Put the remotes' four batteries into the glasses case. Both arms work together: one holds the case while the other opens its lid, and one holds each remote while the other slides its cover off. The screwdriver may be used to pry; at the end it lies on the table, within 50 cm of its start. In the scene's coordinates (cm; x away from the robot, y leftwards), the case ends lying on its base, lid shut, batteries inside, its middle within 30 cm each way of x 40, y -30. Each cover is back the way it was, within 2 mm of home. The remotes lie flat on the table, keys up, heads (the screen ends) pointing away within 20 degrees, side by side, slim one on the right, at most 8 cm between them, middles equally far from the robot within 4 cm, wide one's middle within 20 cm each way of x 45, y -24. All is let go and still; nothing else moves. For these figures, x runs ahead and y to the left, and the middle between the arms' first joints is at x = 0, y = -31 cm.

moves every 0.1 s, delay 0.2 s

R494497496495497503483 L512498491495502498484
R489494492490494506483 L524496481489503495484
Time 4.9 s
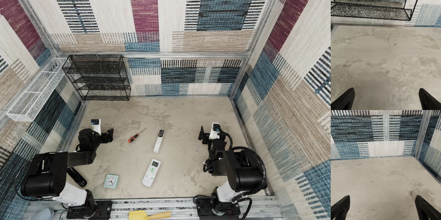C550 R559689374506516599600501494089 L403697374506545589600494496089

R487491491490493507491 L526493479488503494491
R484493491487492510500 L529492476486504494500
R482506490481492511500 L528497474482503494500
R483511489480492510500 L525498477483503495500
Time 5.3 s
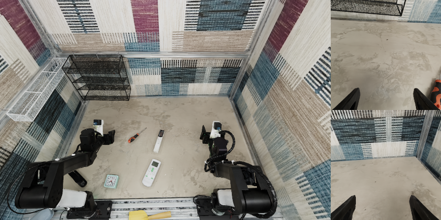C550 R556682372501519598600505498077 L411695368513552584599489491077

R482508487480492511500 L527496475483503496500
R481507486479492512500 L528497473481503496500
R482505486482493511500 L525497474482503497500
R481501486482493512500 L527495473482503498500
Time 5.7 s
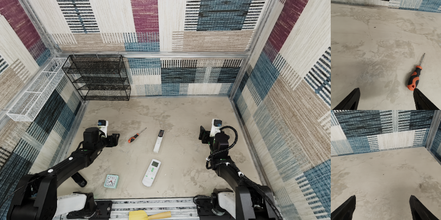C550 R552682369491536593599516504077 L422693360521566572598483488077

R480502484481493513500 L527497470481504499500
R481500486483494512500 L524497473483503500500
R481496485483494512500 L525497472483504501500
R480496483482494513500 L526498470482504502500
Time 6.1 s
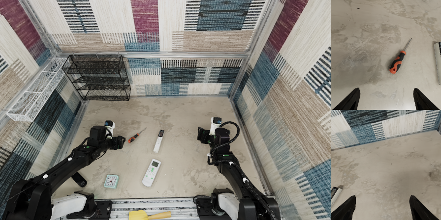C550 R548681367483547586597526505077 L431692353526575560597479485077

R482495484484495512500 L523498473484504502500
R481495483484495512500 L524502472483504503500
R480496482483495513500 L524506470482504505500
R482496484484496512500 L521506473483503506500
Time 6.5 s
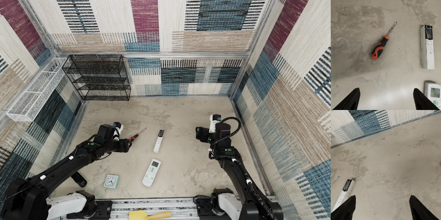C550 R543679363475557578593536504077 L440691346529583547595478480077

R481495484483496512500 L524505472484504507500
R480496483481496512500 L523506471484504508500
R482497483483496512500 L520506473486504508500
R482496483482497512500 L521508472486504510500
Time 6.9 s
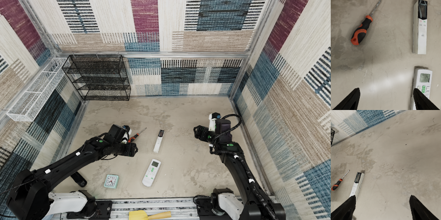C550 R539676360466565568589546500077 L450693338527591531595479477077

R482497481481497512500 L521509471486504511500
R482496483482498511500 L520508474487504511500
R481494482482498512500 L521509472487504512500
R481495481481498512500 L520509472488504514500
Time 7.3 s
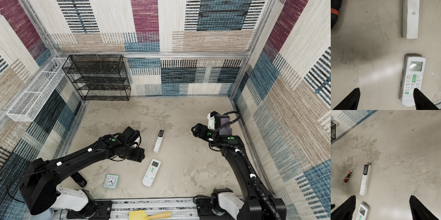C550 R535674357459571558584554494077 L460695330522596517594484470077

R482495482482498512500 L519509473489504514500
R482494481482498512500 L519510471489504516500
R481494479481498512500 L518510471490503517500
R482493480482498512500 L516509472491503517500
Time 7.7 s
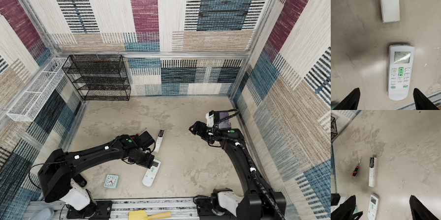C550 R531672354451574545578561484077 L471699322511599505593491464077

R480492479479499513500 L505506480493501513500
R479491477476499514500 L492502489496498510500
R477489476474499515500 L487499495497497508500
R476489474473500515500 L487498497498498507500
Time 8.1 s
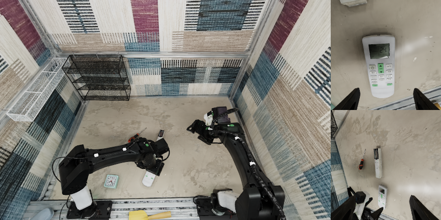C550 R526669351443576533571565473077 L478701316504600500592496460077

R476489471471500515500 L489498498498498506500
R476488471470500515500 L490498498499499505500
R482491475477500511500 L492499498499499505500
R483491476478500510500 L493500499499499504500
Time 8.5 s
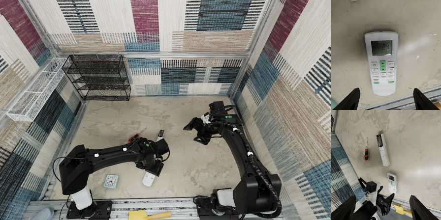C550 R521666348436575518564565459077 L476701316502600499592498461077

R484491476479500510500 L496500499
R484490479480501510500 L498501500
R487492481484500508500
R488492481485500507500
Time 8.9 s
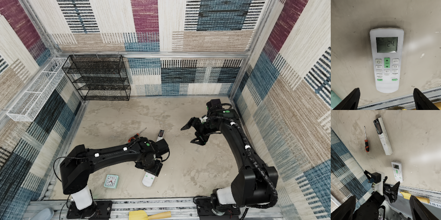C550 R517664345431572508559562448077 L475701315498600498592501462077

R488491483485500507500
R488491483484500507500
R488491483484500507500
R488491482484500507500
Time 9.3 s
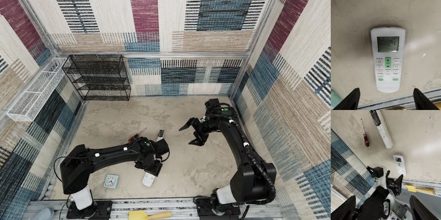C550 R515663343428569501556558441077 L475701316498600498593501462077

R490492484487500506500
R492494486490499505500
R494494488492499504500
R495495489493499504500
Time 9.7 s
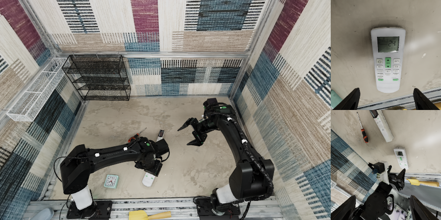C550 R514662341426568497554556437077 L475701316498600498593501462077

R495495489494499504500
R495495489494499504500
R496496491495499503500
R497497493496499502500
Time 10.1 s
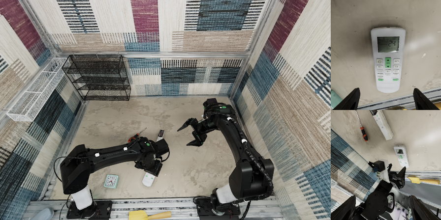C550 R513661340425566495553555435077 L475701316498600498593501462077

R499498497
hold
hold
hold
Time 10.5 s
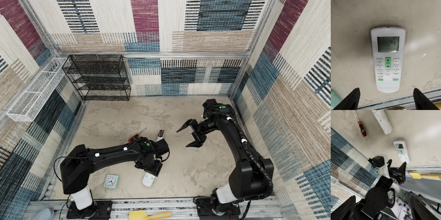C550 R512660338424564492552553433077 L475701316498600498593501462077

hold
L501511500
L502520500
L502526500500499500500
L499527498
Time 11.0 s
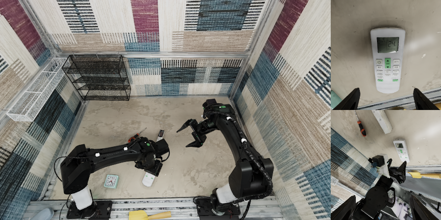C550 R512660338424564492552553433077 L476703316499600499593501462077

L498523498
L498518498
L498516498
L498515498
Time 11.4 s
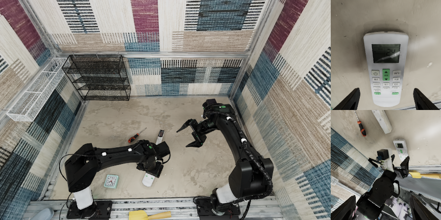C550 R512660338424564492552553434077 L476709316498600498593501462077

L497515497
L496515497
L495515496
L494512496
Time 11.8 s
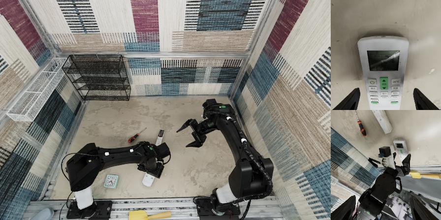C550 R512660338424564492553554434077 L477712317499600499593500463077

L495509496
L495506496
L495506496
L494505496
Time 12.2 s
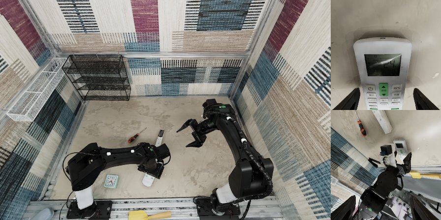C550 R512660338424564492553554434077 L477713317500600499593500463077

L494505496
L494505496
L496503497
L498501498
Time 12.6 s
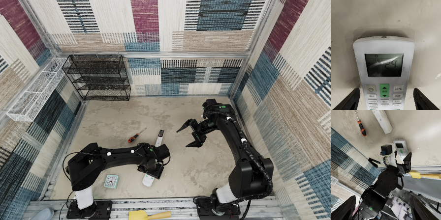C550 R512660339424564492553554434077 L476714316499600498593501463077

hold
L500500500500500500465
L500500500500500500465
L500500500500500500482
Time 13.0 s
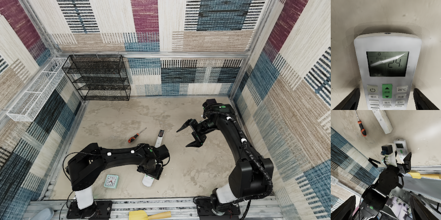C550 R512660339424564492553554434077 L475715316498600498593501463060

L500500500500500500489
L500500500500500500489
L500500500500500500489
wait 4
L500485500
L500470500
L501461501500500499490
L500450508503502491490
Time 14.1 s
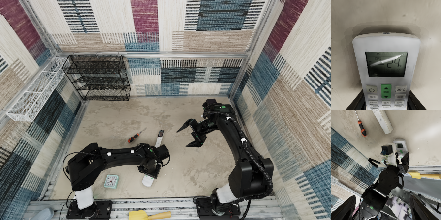C550 R512660339424564492553554434077 L474714315496600497593502463054

L496445513505504483490
L495454512504504484490
L493464513505507483490
L493474512507510482490
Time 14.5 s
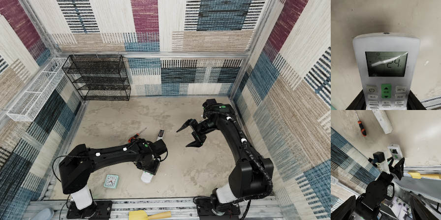C550 R512660339424564492553554434077 L473700319507600502593494464054

L492477514510512478490
L496471521514512475490
L503468525518513473490
L507468526521514474490
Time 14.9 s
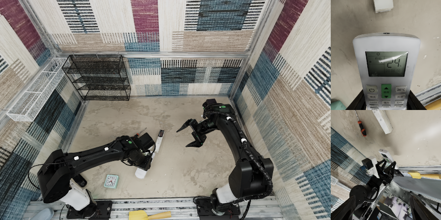C550 R512660339424564492553554434077 L466697322520598506590484459054

L507469526524514476490
L507468527526515477490
L508466529528515478490
L509464530530514478490
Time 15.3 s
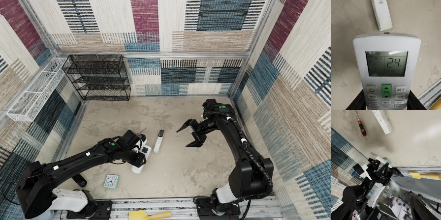C550 R512660339424565492553554434077 L462693327539590518582475449054

L510464531532514480490
L510462531534514481490
L510461533535514483490
L510459533537514484490
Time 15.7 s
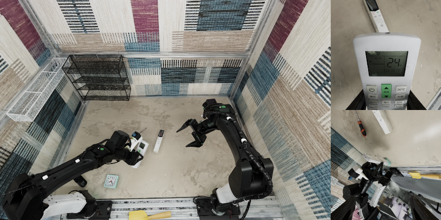C550 R512660339424565492553554434077 L458691334553578533574478436054

L510458533538514485490
L510457533540513486490
L511455533541513487490
L511453534543513489490
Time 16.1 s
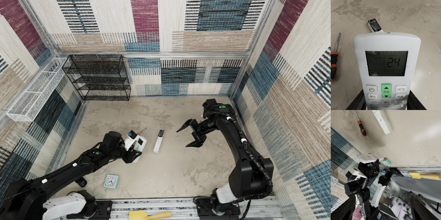C550 R512660339424565492553554434077 L456691339560567544568486428054

L510453534543512490490
L509455534543511492490
R487497507 L509456529541510493490
R475493514500498499500 L509454526539510494490
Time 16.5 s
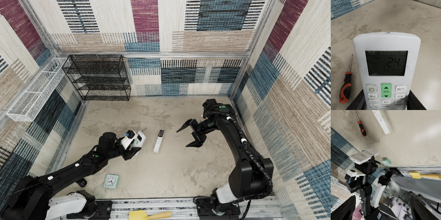C550 R512660339424565492553554434077 L455690348566550556562505421054

R464490520500497499500 L508453523537509494490
R471492518 L507455519532508494490
R472493518 L507458516531507495490
R471493518499503499500 L506459515531507496490
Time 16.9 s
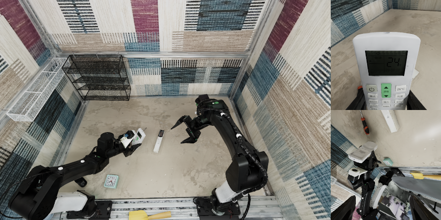C550 R503658343425565489556554438077 L455688353569539561558519421054

R464490522 L505460517532507496490
R471493517 L504461514529506496490
R471493519499504500500 L504460513530506497490
R470493520498505500500 L504459513531506497490
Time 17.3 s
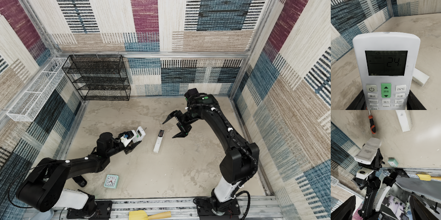C550 R493655349425565489557554438077 L455688357571531563556530423054

R464491522499505500500 L503460514532506498490
R470493518500504501500 L503462511529505498490
R474498512499504500500 L504460507525505497490
R477501508499504500500 L505460504522504496490
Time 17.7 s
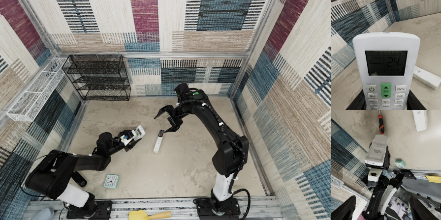C550 R483653355425565490555554436077 L455688361572523565554541426054

R477502507500503500500 L504463503518504496490
R479502506 L503467502516503497490
R482501506501503501500 L503469502515503497490
R485500506501503501500 L503471502513503497490
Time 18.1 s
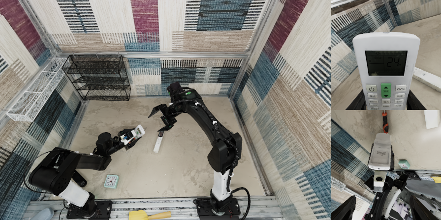C550 R477655356425566490555552434077 L455685361574518565553546428054

R486499506501502502500 L502475502511502497490
R487500505 L502480502508501498490
R487500506 L501484503506500498490
R487500505 L501488503504500499490
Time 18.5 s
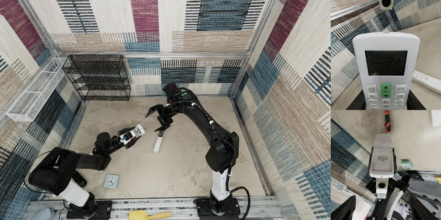C550 R473655356425565490554552433077 L456681361575511565552551431054

R489498504 L500493502
R492498504 L500497501
R494497504
R495497504 L499502500
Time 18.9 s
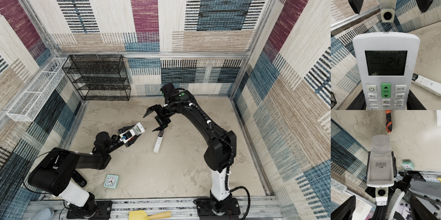C550 R471656357425565490554552433077 L456677362576508565552553433054

R495498503 L499503500
R495498503 L499503500
R496499502 L500503500
R498499502 L500503500
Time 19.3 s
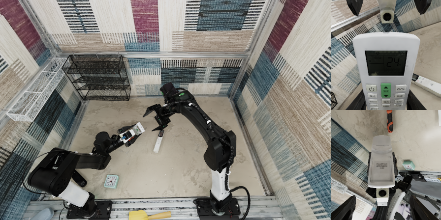C550 R471656357424565491553553433077 L456677362576507565552553433054

L500503500
L500503500
L500503500
L500502500
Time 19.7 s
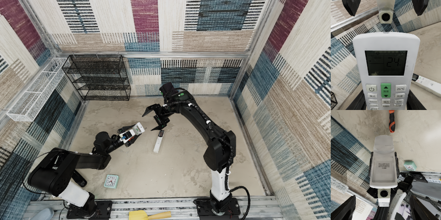C550 R470655358424565492552553434077 L456677362576507565552553433054

hold
hold
hold
hold
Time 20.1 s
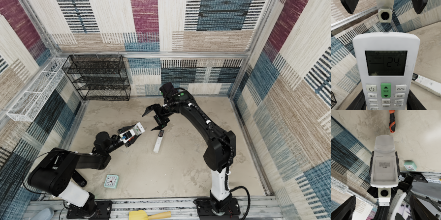C550 R470655358424565492552553434077 L456678362576508565552553433054

hold
R492506498501501499500
R485512496
R485513496
R486515495
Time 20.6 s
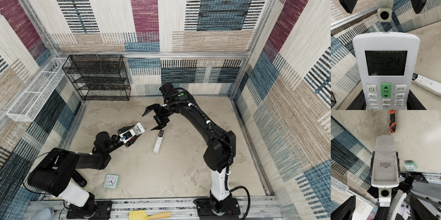C550 R468656358424565493552554434077 L456678362576509565552552433054

R489514499
R489515500
R491513499
R492512499
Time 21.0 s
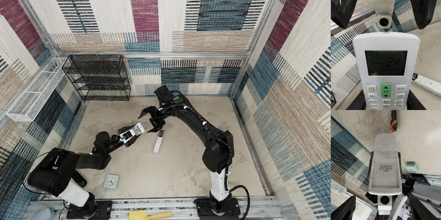C550 R464659356424565493552554434077 L456678362576509565552552433054

R494512499
R494513499
R493514498
R492515498
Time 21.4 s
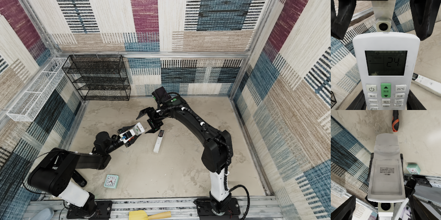C550 R462660357424565494552555434077 L456678362575508565552553433054

R494513498
R496511498
R499509498
R500508498
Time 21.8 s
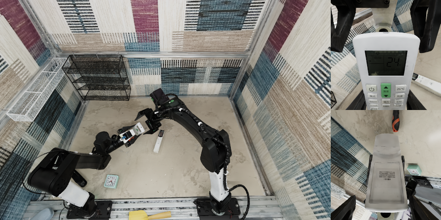C550 R460662356424565494552555434077 L456678362575508565552553433054

R500507498
R500507497
R500506498
R500504498
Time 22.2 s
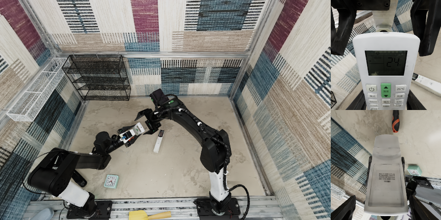C550 R459663356424565494552554434077 L456678362575508565552553433054

hold
hold
hold
R501499500500500500460
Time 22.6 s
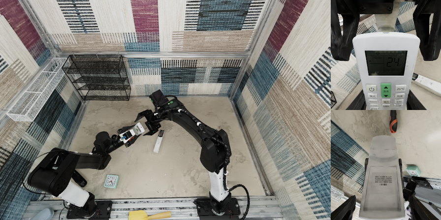C550 R459665356425565493552553434077 L456678362575508565552553433054

R501499500500500500460
R501499500500500500478
R501499499500500500482
R501499499500500500482
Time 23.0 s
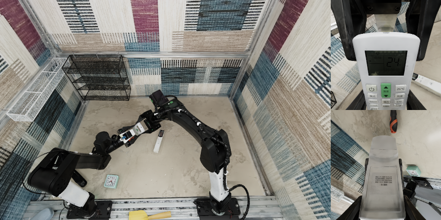C550 R459665356425565493552553434055 L456678362576508565552553433054

R501499499500500500482
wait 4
L500500500500500500523
L500500500500500500523
L500500500500500500516
R499495501
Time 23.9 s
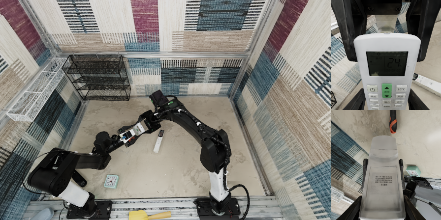C550 R460666356425566493553552433055 L456678362576508565552553433075

R499495501 L500502500
R499495501 L500502500
R499495501 L500502500
R499495501 L500502500
R499495501 L488501490
R499495501 L476500481499499500500
R499495501 L470501474
R500497500 L467506474491496499500
